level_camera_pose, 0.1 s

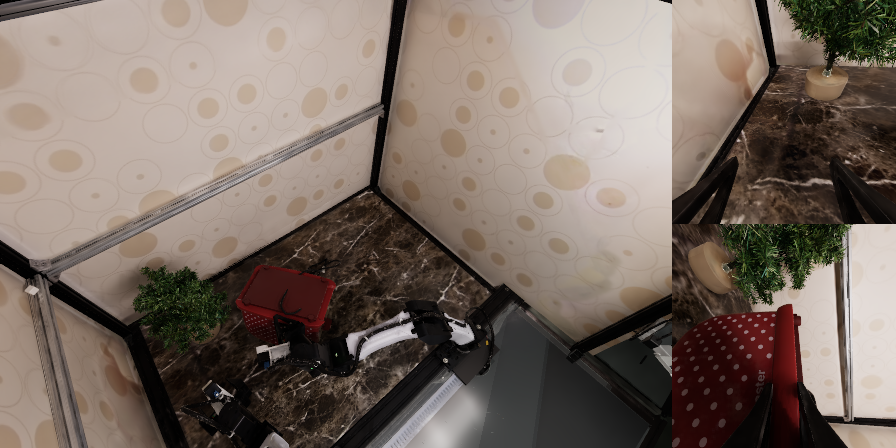R -168 923 339, -69 15 71, 8 -96 28, 25. L -340 1037 160, -74 44 51, 60 11 79, 95. Camera 1133, 0 80 61, 100 -1 0
R458731335431515571508404528025 L415759290426544551560511579095

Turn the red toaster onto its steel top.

R459739337437513577504402520000
